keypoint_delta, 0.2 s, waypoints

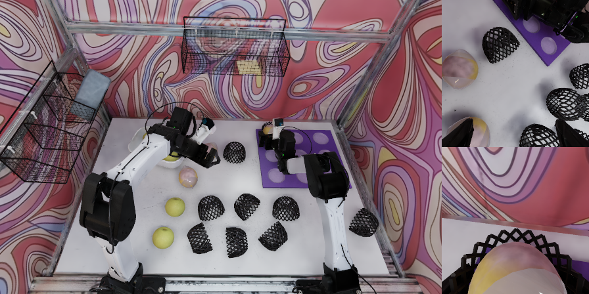R 253 845 757, -16 27 95, 99 -1 16, 95. L -27 707 518, 58 77 27, 70 -30 -65, 89. Camera 886, 2 78 62, 100 -3 0

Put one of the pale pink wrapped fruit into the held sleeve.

R501505496496505498505506499 L498494493485521525446518487
